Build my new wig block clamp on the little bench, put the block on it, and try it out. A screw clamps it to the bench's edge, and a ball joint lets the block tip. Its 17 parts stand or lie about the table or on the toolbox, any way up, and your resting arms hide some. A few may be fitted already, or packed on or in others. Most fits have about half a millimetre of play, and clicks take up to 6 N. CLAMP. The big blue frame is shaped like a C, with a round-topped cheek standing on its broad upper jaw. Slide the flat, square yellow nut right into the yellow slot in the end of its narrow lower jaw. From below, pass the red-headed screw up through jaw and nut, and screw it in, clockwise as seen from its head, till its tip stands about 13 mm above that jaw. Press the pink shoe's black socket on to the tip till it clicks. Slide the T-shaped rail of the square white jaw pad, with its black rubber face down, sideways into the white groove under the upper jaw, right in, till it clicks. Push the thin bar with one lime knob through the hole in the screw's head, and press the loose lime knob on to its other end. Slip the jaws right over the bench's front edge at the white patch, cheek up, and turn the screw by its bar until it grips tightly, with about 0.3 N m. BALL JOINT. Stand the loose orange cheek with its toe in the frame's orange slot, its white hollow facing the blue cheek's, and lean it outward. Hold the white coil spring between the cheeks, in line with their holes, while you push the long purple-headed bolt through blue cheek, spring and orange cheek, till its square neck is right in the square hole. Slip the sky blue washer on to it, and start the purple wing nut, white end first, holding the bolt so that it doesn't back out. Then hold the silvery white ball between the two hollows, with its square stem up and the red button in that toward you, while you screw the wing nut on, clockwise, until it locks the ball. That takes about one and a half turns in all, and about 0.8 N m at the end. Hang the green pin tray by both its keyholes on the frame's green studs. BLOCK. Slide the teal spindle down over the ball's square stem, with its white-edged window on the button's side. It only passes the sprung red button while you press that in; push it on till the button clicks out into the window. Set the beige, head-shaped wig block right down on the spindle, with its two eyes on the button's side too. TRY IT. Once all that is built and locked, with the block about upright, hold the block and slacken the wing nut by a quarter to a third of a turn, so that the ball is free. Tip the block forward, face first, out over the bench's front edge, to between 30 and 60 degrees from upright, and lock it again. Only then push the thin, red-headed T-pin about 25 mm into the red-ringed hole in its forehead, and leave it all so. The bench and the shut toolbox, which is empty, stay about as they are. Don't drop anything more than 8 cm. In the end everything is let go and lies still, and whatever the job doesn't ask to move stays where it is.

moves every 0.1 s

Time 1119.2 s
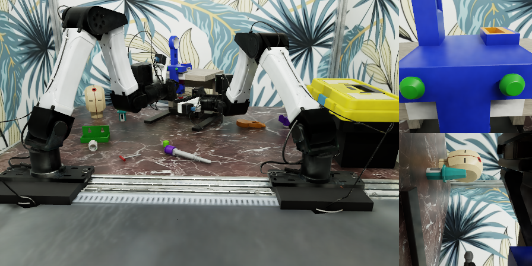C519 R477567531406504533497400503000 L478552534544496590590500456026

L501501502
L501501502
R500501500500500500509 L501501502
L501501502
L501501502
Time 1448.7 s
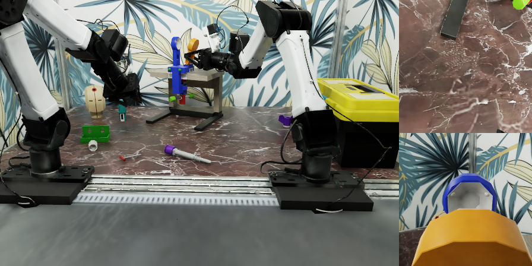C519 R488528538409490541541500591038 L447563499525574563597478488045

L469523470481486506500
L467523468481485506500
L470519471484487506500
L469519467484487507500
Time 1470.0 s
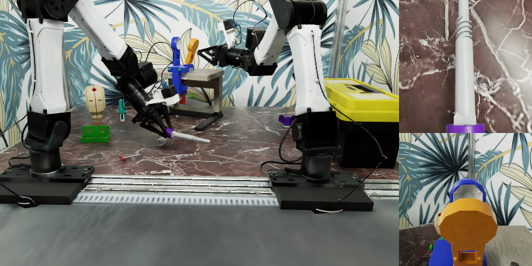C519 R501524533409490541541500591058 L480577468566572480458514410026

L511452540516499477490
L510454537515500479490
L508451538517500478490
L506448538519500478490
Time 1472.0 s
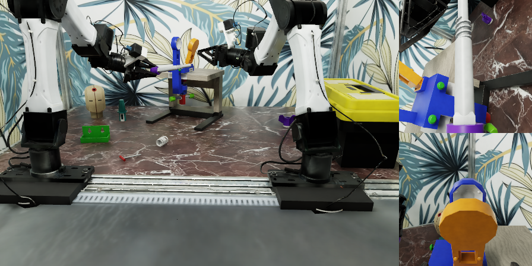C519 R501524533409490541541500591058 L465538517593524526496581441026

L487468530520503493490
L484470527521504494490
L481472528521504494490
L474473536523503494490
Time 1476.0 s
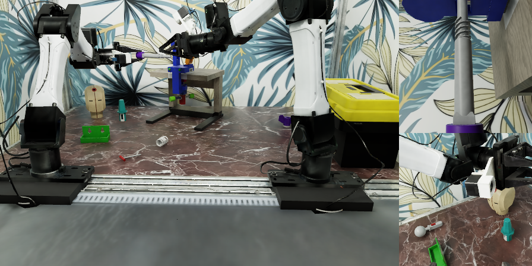C519 R470522509406521528532521592047 L447529555594499533502600499026

R490483491500498498500
R490482491501498498500
R492483493
R495486494
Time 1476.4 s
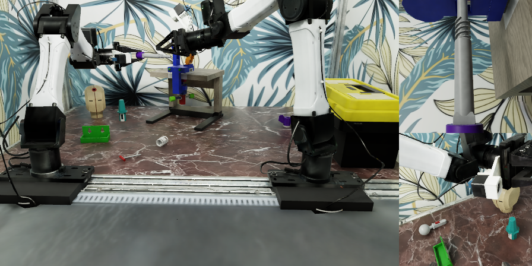C519 R468521507406524526532523592047 L447529555594499533502600499026

R496488495
R497487496503499501500
R496486496503498501500
R496485496504498502500
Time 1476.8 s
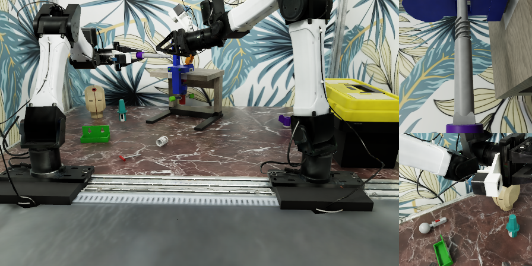C519 R468521507407524526532523592047 L447529555594499533502600499026

R497486496504499502500
R498489496503499501500
R499491498
R500494500
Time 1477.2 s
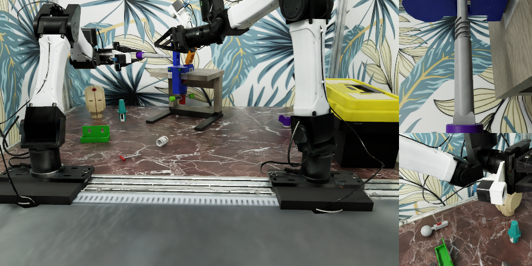C519 R467518506406523526530520593047 L447529555594499533502600499026

R500498500
hold
R492494490496497496500
R484487479492495493500
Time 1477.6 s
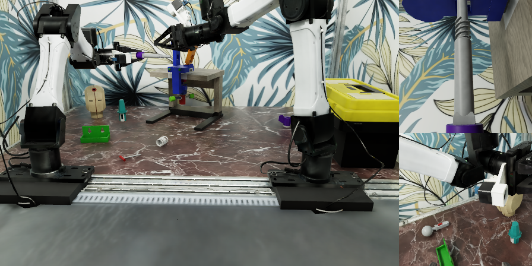C519 R466516505406524524529521593047 L447529555594499533502600499026

R481482468490493490500
R483487462488493487500
R493504474488496488500
R499508473487496486500
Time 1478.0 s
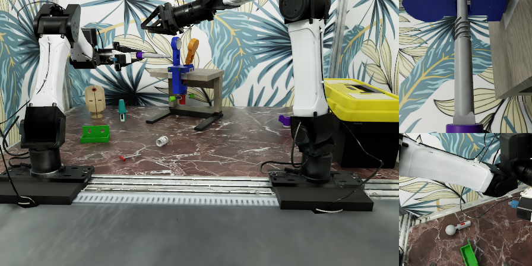C519 R459506495406531515523524594047 L447529555594499533502600499026

R501509470487496485500
R500507475490497488500
R500505470490495488500
R503507467489495486500
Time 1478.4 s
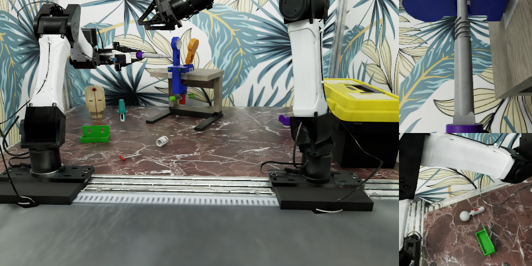C519 R459503487408539509521528594047 L447529555594499533502600499026

R504506475491497489500
R504506470491496488500
R507509467489496486500
R508505465489496486500
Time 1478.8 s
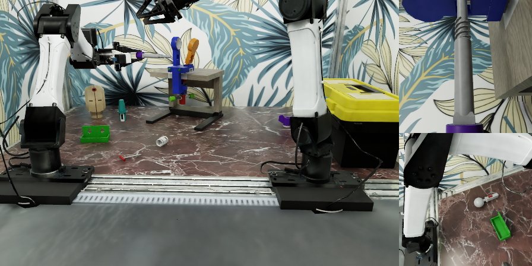C519 R460498476412548502519532593047 L447529555594499533502600499026

R508504467490496486500
R505519482488501486500
R501529495486505486500
R496542506483509485500
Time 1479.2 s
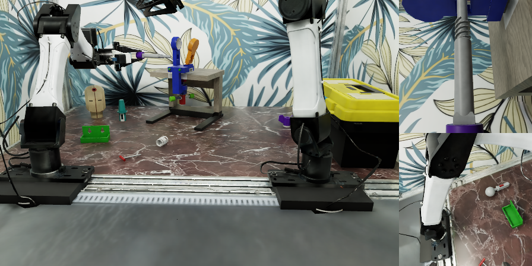C519 R462495469416554498520535591047 L447529555594499533502600499026

R493546512482512485500
R492547513481513485500
R493546513481514486500
R495544512481515487500
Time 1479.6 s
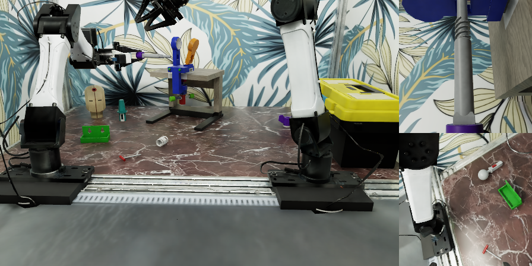C519 R461504472422562499534544583047 L447529555594499533502600499026

R495543511482515487500
R496544510482515486500
R495547510482515485500
R496547510482516485500
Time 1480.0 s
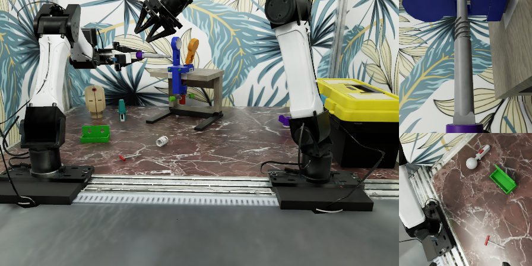C519 R460512474428570501549550572047 L447529555594499533502600499026

R498546509482516486500
R499545509483516486500
R500544509484517486500
R500545508484517485500
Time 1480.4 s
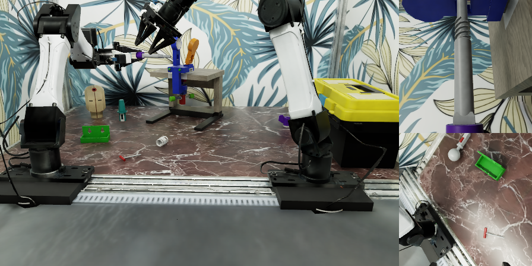C519 R461520476435576502563552558047 L447529555594499533502600499026

R500546507484517485500
R501545506485517485500
R503546506485517485500
R504546505486518485500
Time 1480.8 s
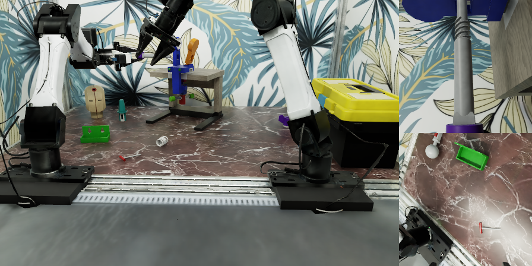C519 R461527477443582502574551544047 L447529555594499533502600499026

R505545505486518485500
R505545505487518484500
R506546504487518484500
R507547504487519484500
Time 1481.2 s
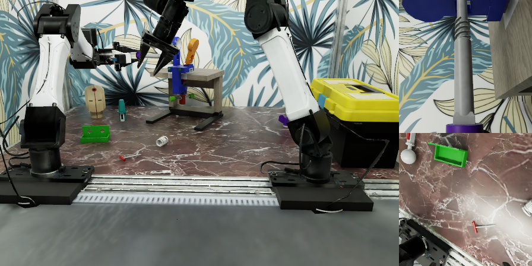C519 R462536479453588502585545526047 L447529555594499533502600499026

R509547502488519483500
R510546502488519483500
R511546502489519483500
R511545502490519483500
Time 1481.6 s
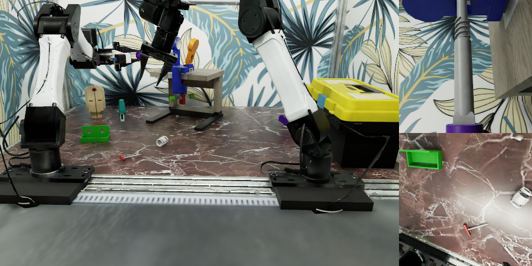C519 R464544479463593502592537508047 L447529555594499533502600499026

R512545501490520482500
R513545501491520482500
R515545500491520481500
R517544500492520481500
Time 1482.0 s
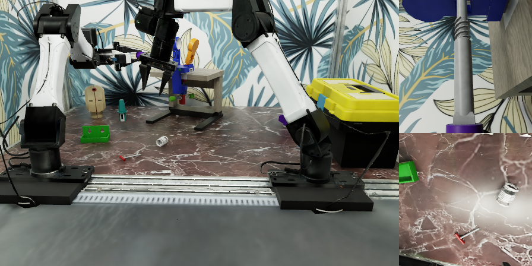C519 R466551480474596503596527491047 L447529555594499533502600499026

R517543500493520481500
R518543499493520481500
R519543498494520480500
R519542498494520481500
